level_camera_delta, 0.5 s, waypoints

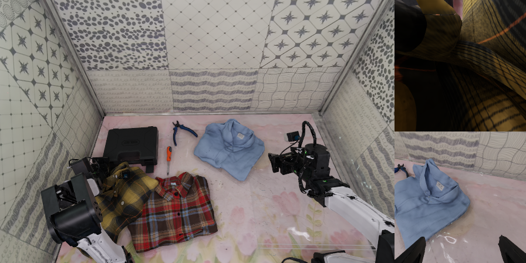R 309 724 491, -23 49 84, 96 0 27, 91. L -389 848 497, -4 66 75, 4 75 -66, 93. Camera 893, -1 77 64, 100 1 0

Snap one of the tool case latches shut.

R500500500500500500501 L501510504495498498501
